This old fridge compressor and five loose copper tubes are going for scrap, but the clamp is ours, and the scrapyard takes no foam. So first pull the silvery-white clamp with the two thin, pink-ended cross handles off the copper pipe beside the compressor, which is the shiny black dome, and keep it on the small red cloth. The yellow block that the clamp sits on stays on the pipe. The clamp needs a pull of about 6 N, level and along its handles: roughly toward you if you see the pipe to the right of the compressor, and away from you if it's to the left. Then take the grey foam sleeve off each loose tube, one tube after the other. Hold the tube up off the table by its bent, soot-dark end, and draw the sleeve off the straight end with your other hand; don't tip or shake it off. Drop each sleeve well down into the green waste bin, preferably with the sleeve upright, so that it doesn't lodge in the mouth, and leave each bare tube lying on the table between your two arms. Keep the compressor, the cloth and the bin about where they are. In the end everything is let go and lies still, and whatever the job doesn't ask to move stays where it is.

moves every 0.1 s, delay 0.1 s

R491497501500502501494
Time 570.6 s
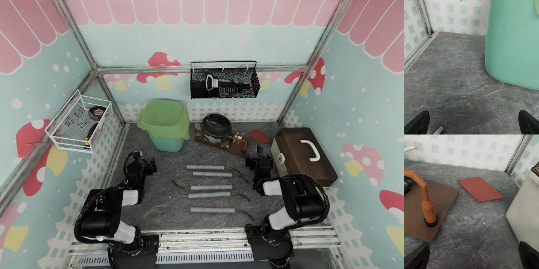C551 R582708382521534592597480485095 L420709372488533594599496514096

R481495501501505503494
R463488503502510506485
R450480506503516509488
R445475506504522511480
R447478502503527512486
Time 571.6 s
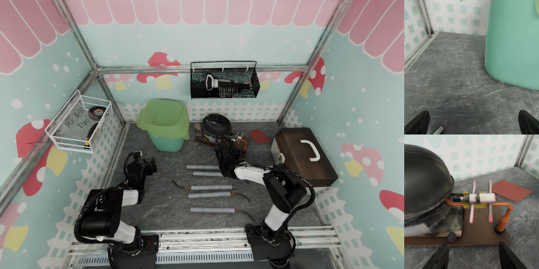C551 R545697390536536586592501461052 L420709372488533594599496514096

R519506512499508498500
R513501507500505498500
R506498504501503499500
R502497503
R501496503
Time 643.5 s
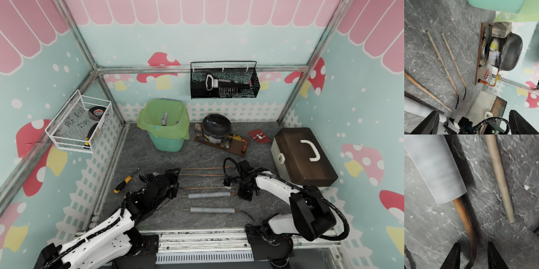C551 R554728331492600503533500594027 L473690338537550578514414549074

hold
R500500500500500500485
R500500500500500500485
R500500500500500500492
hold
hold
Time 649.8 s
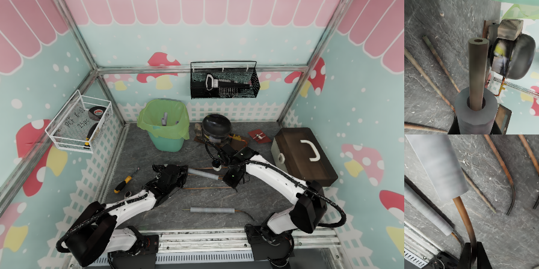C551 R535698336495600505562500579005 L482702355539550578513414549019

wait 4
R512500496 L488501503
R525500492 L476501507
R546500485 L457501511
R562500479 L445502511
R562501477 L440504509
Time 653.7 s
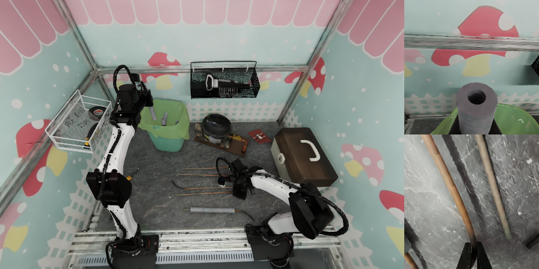C551 R546725332490599505533499594005 L432633423506522597600494496019

R502510492497499499496 L510566513480500508490
R503509492496499499496 L507546507486499507490
R504508492496500499496 L505530503490499505490
R504508491496500499496 L505515500494499504490
R504507491497500499496 L504508500497499502490
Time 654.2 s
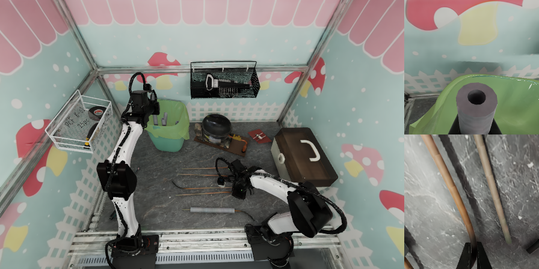C551 R545726333490599505532499595005 L435653427504541591600501495019

R504506492497500499496 L503506500
R502504495 L503507500
R500502498 L504507500
L503506500
L503506500
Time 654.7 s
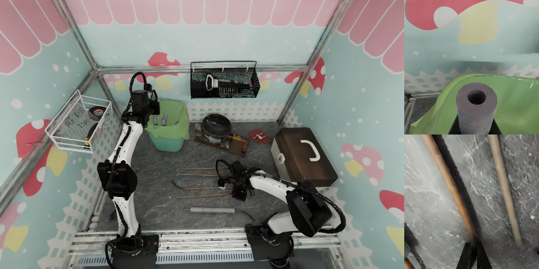C551 R546728331490600502532501595005 L435653427503542591600502495019

L502506500
L501504500
hold
hold
hold
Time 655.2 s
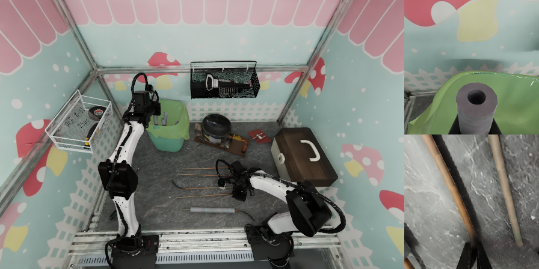C551 R546728331490600502532501595005 L435655427502543590600503496019

R501500500500500500518 L500500500500500500535
R501500500500500500518 L500500500500500500535
R501500500500500500514 L500500500500500500524
hold
hold
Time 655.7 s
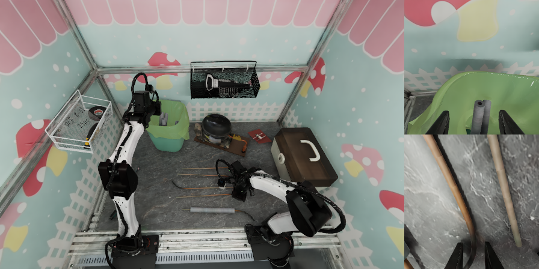C551 R546728331490599502532501595021 L435655427502543590600503496052

hold
hold
hold
R500488500 L500499488499499496500
R501476500 L500498476497498491500
R506459488500501500500 L500494450495495482500
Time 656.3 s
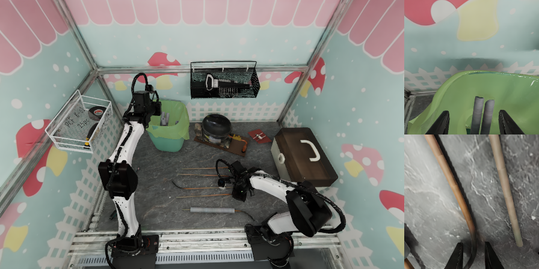C551 R546727330491600501532502595021 L435657426502545589600502496052

R511446478501503500500 L499478429496493475500
R520460457500505499505 L502467413497490468500
R528480441498507496505 L506465409498489464500
R528504440495508494505 L514484411495489461500
R527516447494509493500 L520506414491489459500
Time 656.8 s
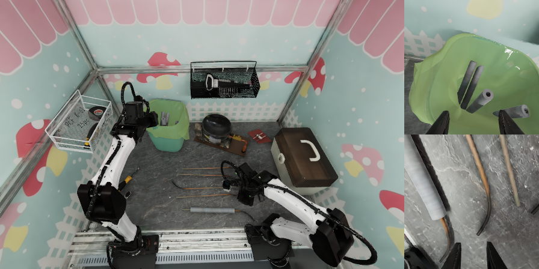C551 R550713320487599507534498594026 L436654399506551586596474508052

R518525469496508494500 L530526420488489458508
R510529486499507496500 L536534425488489458508
R504527498501506497500 L541538432489489459509
R498522506503504499500 L542538439491488460505
R495515509504503501500 L543537445493486460508
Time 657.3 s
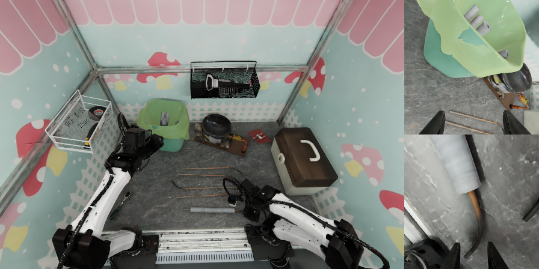C551 R556724307493600500539503592027 L449667367520558579573437527062

R495512509504502501500 L542536449494485461505
R496507508504502501500 L538532454494484463507
R497503507503502501500 L533529459495483464505
R498500506503501500500 L526521469496483468505
R499500505 L520517475497484472500
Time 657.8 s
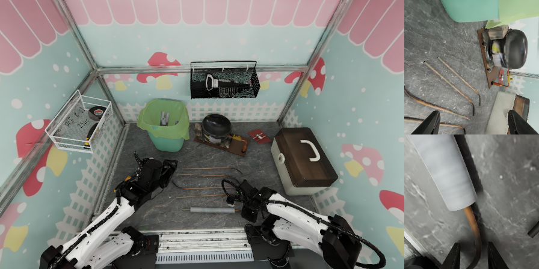C551 R555728308492600502540502592027 L468686344536557574541419543073

R500500504 L512508486499485478500
R501500503 L506503491500487482500
R501500502 L500498498501490488500
L496495501502492492500
L495495502502495495500
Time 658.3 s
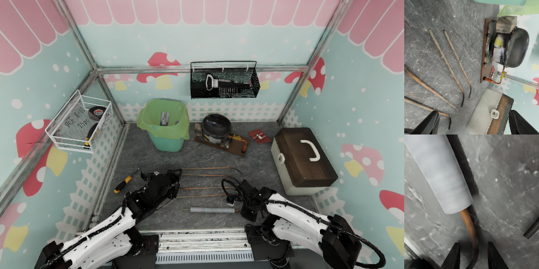C551 R555728309492600503540500592027 L474691338538553576519415550074

L495497501502496496500
L496498500502498497500
L496499500502498498500
L497499500
L498499500
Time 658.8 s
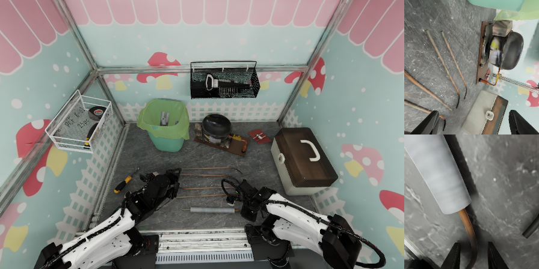C551 R555728309493600504541500591027 L474690338538550578514414549074

hold
hold
hold
hold
R500500500500500500485
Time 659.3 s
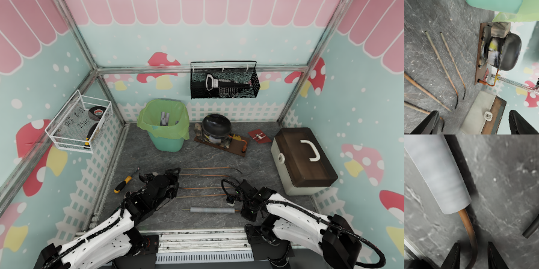C551 R555728309493600504541500591027 L473690338537550579514413548074

R500500500500500500485
R500500500500500500491
hold
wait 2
R500500500500500500494
R500500500500500500494
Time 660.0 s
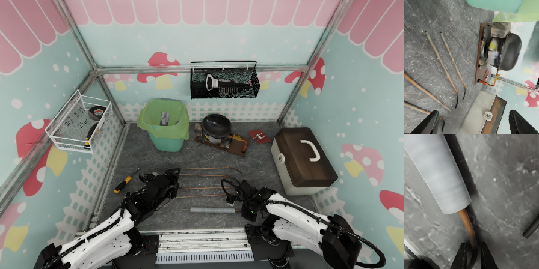C551 R555728309493600504541500591011 L473690338537550579514413548074

hold
hold
hold
hold
R500500500500500500494
R500500500500500500494
